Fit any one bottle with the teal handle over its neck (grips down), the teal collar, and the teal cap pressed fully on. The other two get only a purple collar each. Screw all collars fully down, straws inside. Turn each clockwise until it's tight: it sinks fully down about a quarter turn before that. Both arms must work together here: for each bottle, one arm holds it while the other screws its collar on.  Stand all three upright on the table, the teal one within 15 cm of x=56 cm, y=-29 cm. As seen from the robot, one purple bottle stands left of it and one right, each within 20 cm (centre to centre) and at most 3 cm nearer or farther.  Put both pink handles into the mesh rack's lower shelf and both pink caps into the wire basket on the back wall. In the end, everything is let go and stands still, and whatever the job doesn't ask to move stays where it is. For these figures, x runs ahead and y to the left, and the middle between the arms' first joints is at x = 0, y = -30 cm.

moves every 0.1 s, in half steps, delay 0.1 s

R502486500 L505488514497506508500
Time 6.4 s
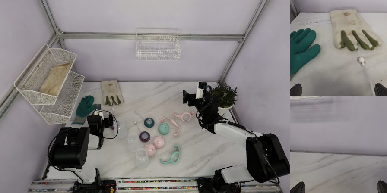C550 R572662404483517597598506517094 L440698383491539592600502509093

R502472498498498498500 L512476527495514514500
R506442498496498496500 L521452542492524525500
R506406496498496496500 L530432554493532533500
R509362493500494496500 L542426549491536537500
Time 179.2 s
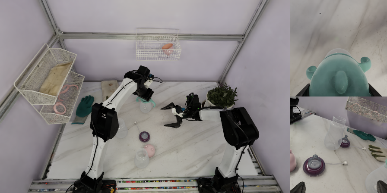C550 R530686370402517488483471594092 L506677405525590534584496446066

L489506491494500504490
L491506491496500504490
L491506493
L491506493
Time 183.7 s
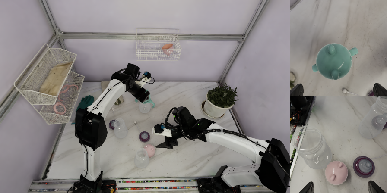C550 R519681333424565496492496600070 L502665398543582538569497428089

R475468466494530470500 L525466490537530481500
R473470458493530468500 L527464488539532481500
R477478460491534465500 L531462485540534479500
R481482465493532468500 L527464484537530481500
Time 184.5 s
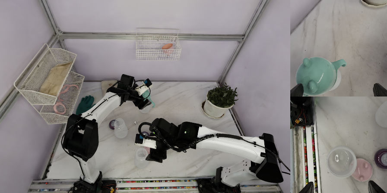C550 R509676315448586502509503600070 L508667393566563541548507412089

R509486509504516496500 L539462455554544474500
R507482513504512500500 L540466449556544473500
R501480512504508502500 L538466445556544473500
R499478510504506504500 L537466441556544475500
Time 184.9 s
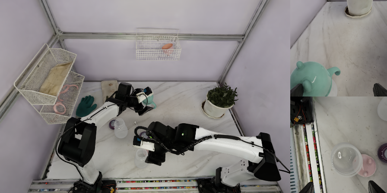C550 R510677314453588503514503599070 L512669386580547538533519407089

R497478508504504506500 L529458456547534480500
R496482506502502506500 L527456456543532483500
R498486502 L522456454541530483500
R498488502 L520470448537528485500
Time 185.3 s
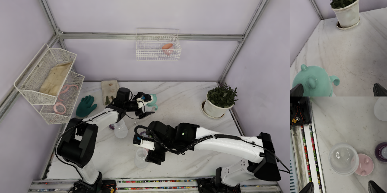C550 R510676315453588505516502599070 L515669381588534532521532408089

R498488502 L518476450531526487500
R500492502 L517474457527522490500
R498494500 L513474461525520490500
L511480461523518492500
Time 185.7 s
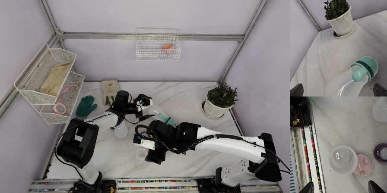C550 R509674315451587506516502599070 L516668377593526527515540410089

L509486459521516492500
L511488459520516494500
L507488465516514495500
L508484471514510497500
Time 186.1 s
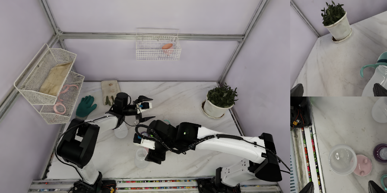C550 R509674315451587506516502599070 L517668375595522524511546412089

L506486475510508497500
L506490477508506497500
L506492475508506497500
L504494478506506500500
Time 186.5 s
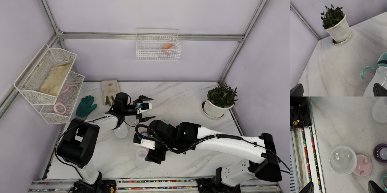C550 R509674315451587506516502599070 L517667374595521523510548413089

L504492480506506500500
L503488488506504500500
L501496492
hold
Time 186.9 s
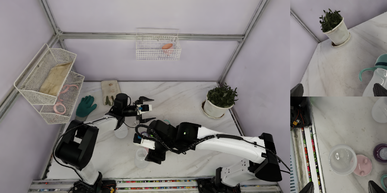C550 R509674315451587506516502599070 L518666372596519521508551414089

L500506500
hold
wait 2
R488518505
R477532510
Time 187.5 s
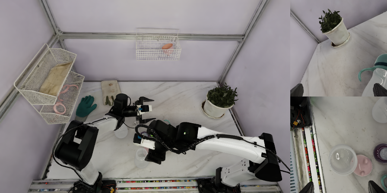C550 R509674315451587506516502599070 L518666371596520521508551414089

R477538510
R479548508
R484546505
R488548505
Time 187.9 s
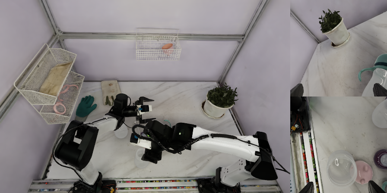C550 R505676317449586506516502599070 L518666371596520521508551414089

R492548503500500494500
R496546500499500492500
R500540500499502492500
R500540502499502492500
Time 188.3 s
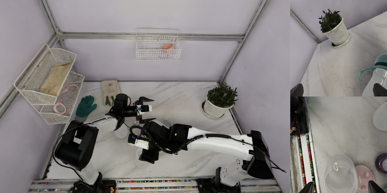C550 R502679318449586506516502599070 L518666371596520521508551414089

R502542502500502494500
R502546502499502492500
R504542502499502492500
R506536502499502492500
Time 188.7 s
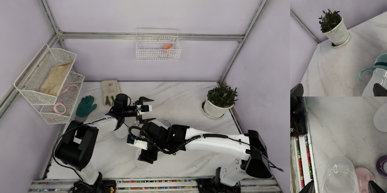C550 R501681318448585507516502599070 L518666371596520521508551414089

R508532499499502492495
R510530499499502492495
R512530499499502492490
R512530499499502492490
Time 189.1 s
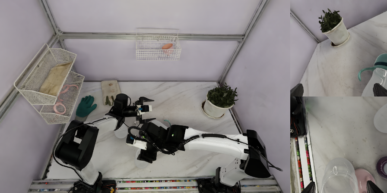C550 R501682318448585507516502599065 L518666371596520521508551414089

R512528499499502492490
R506518500500502494490
R502506500500500498490
R500500500500500500490
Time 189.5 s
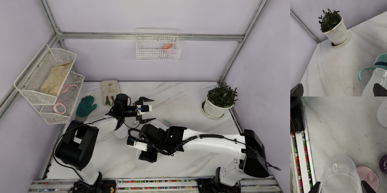C550 R502685318451587506516502599050 L518666371596520521508551414089

R500500500500500500490
R500498500500500500495
R500498500500500500495
R500500500500500500495
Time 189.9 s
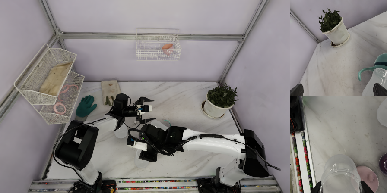C550 R502686318451587506516502599048 L518666371596520521508551414089

R500498500500500500505
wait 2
R500482500
R500464500
R500434500
R498408500
R500424500
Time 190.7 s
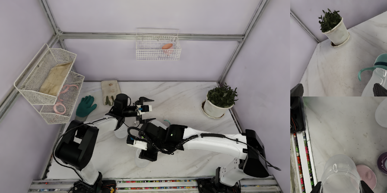C550 R502681318452587506517502599048 L518666371596520521508551414089

R519432507500502504500
R539438513498506504500
R539436515501506508500
R549426530504510520500
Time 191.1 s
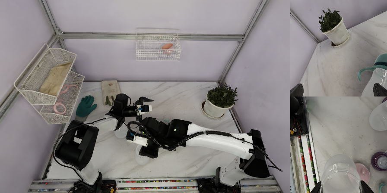C550 R503673319451587507518502598048 L518666371596520521508551414089

R557430538506514528500
R572444544506516530500
R572464548508518527500
R564476551508516529500
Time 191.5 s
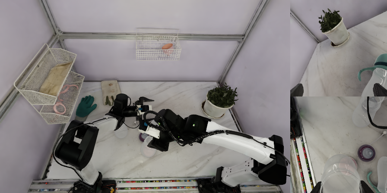C550 R514666326444582515528502596048 L518666371596520521508551414089

R558482551510516529500
R535482537510508523500
R531478538514508525500
R534480545516510527500
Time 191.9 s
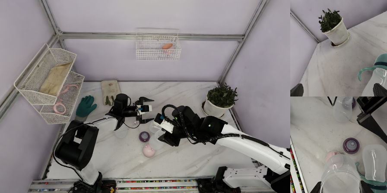C550 R525666334440576524539502592048 L518666371596520521508551414089

R549488556516514527500
R534480545514510523500
R526472546518508525500
R528470552520508528500
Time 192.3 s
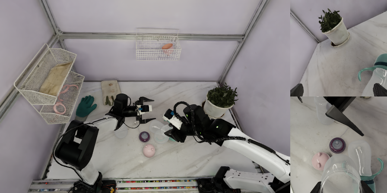C550 R533668342438570534549502587048 L518666371596520521508551414089

R541474561520512528500
R542464571525514532500
R530452572527510536500
R517448561527506534500
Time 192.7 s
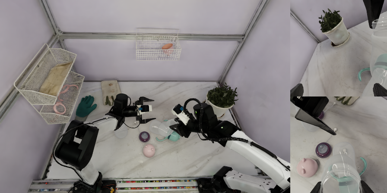C550 R541669352436562545559503581048 L518666371596520521508551414089

R499440556525502536500
R482436548525500536500
R477440544521498534500
R481448538517500531500
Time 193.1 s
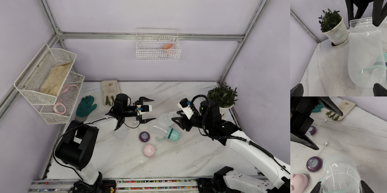C550 R543665361431549553563504578048 L518666371596520521508551414089

R480454530514498527500
R478456520512498525500
R479462516510496521500
R479464514510496519500
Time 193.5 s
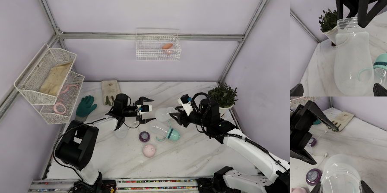C550 R540661365427540555563508577048 L518666371596520521508551414089

R481466512510496519500
R481466512509496517500
R485470509509498515500
R488472505507496511500
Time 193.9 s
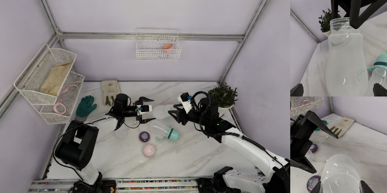C550 R538660367425535556563512577048 L518666371596520521508551414089

R490474501507496509500
R492476499507496507500
R492478499509496507500
R494478498509496507500
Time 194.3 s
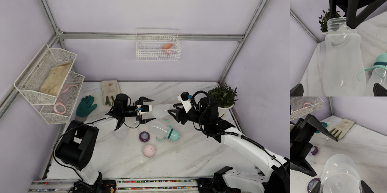C550 R537659368424533556563513577048 L518666371596520521508551414089

R494482498506496506500
R496488498
R498494498
R500496498
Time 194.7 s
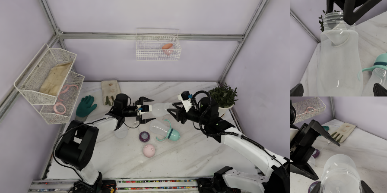C550 R537657368423530556561512578048 L518666371596520521508551414089

hold
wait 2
R494490494
R485482489500500502500
R477476486
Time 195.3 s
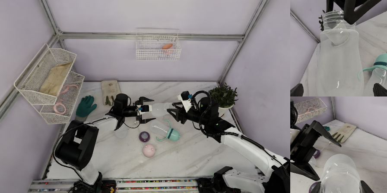C550 R536656367422530555560513579048 L518666371596520521508551414089

R475472488502502502500
R482470495
R482470497
R484472497
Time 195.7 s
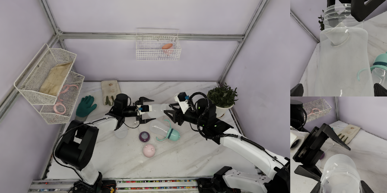C550 R531655364421529554559512580048 L518667371596520520508550414090

R486474497
R490478499
R494482502
R494484502
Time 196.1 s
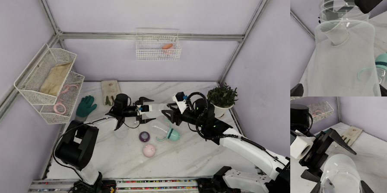C550 R528652363420528554558512580048 L518667371596520521508550414090

R492482503
R492482503
R496484504
R500490506
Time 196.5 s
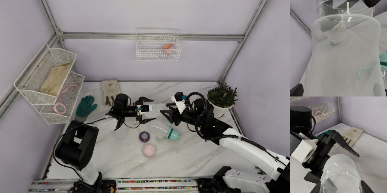C550 R527651362420528554558512580048 L518667371596520521508550414090

R503492508 L502498500500500500460
R503492508 L500498500500500500460
R502498504 L500498500500500500460
R502498504 L500498502500500500460
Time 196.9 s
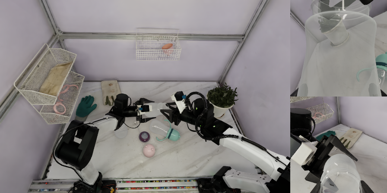C550 R527650362421527555559512580048 L518667371596520520508550414078

R500498504 L500498500502500500460
hold
hold
hold
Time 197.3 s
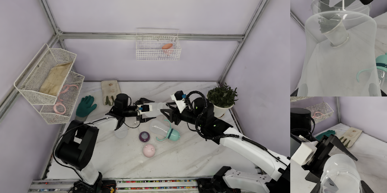C550 R527650362421528555559512580048 L518666371596520520508549413078

hold
R500500502500502500522
R500500502500502502522
R500500502500500500514
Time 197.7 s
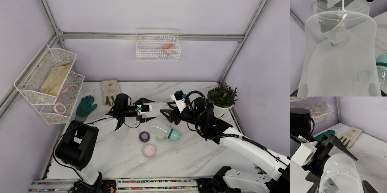C550 R527650362421529555560512579062 L518666371596520521508551414078

hold
hold
hold
hold
